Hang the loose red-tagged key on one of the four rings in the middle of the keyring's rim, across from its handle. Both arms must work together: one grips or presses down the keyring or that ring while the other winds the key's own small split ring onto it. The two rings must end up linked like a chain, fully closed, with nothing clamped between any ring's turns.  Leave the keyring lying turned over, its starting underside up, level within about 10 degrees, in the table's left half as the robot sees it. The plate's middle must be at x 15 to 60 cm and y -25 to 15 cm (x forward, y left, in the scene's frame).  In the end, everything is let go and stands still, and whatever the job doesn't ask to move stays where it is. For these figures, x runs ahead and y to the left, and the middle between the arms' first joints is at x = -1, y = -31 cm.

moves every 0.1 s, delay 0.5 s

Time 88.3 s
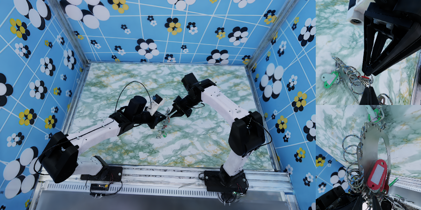C560 R514692343436574482567543440012 L509691341581553526550463421001

R499504499
R499505500
R499505500
R499505500
R500505499
R500505499
R500505499
R500505499
R500505499
R500504498
R500502499
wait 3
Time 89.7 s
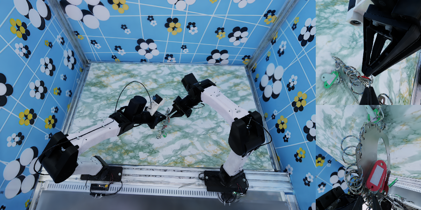C560 R514693343436574481567543440012 L509691340581553526550463421001

R499499499
R499498498
R499498498
R499498499
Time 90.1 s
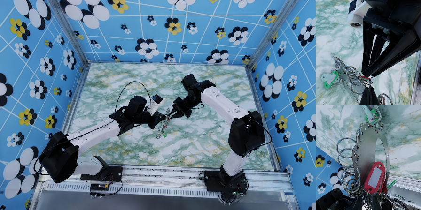C560 R514694343436574481567543439012 L509691340581553526550463421001

R500498499
R500498499
R500498499
R500498499501500500495
R500498499501500500495
R500498499501500500495
R500498499501500501495
R500498499
R500497499
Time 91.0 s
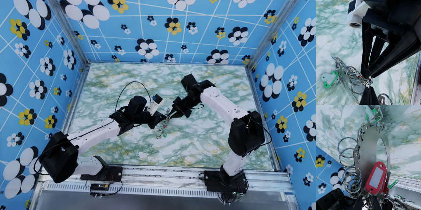C560 R514694343435574482567543439009 L509691340581553526550463421001

R500497499
R500497499500500500506
R500497499
R500498500
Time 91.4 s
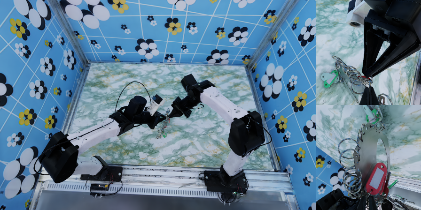C560 R514694343436574482567543439004 L509691340580553526550463422001

R500498500
R500498500
R500498500
R500498500
R500498500
R500498500
R500498500
R500498500
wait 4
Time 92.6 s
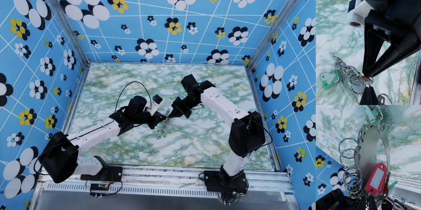C560 R514694343436575482567543439004 L509691340581553526550463422001

R499499500506498501500 L500500501501501501500
R500498500512496500500 L500500501503502501500
R500498500518494500500 L500500500504503502500
R501502501521493499500 L500501499505505502500
R502506505523494498500 L499503499505505503500
R501507506523494498500 L498504499505505504500
R501507507523493498500 L499505498505505504500
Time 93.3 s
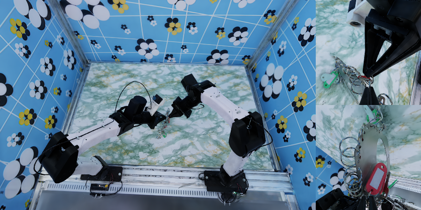C560 R514692342436575483567544441004 L509691340581553526549463421001

R501506508524493498500 L499505498505505504500
R501506508524493498500 L498505499505505504500
R501506509525494498500 L498505498505505504500
R501506509525494499500 L498505499505505504500
